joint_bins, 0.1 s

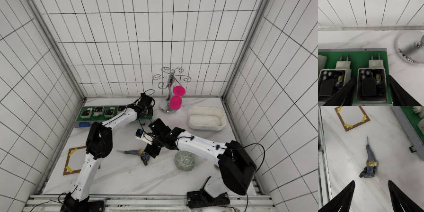R joints 43 83 55 -28 -14 -18, 241 -26 131, 24 55 -80, 91 -41 -1, 71. L joints -36 142 123 -34 -22 -26, 537 -12 82, 67 -4 -74, -6 -100 0, 68. Camera -135 -68 860, 67 -4 -74, -9 -100 -2

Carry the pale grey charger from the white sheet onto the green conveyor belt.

128 128 128 128 128 128 197 128 122 125 130 128 129 185
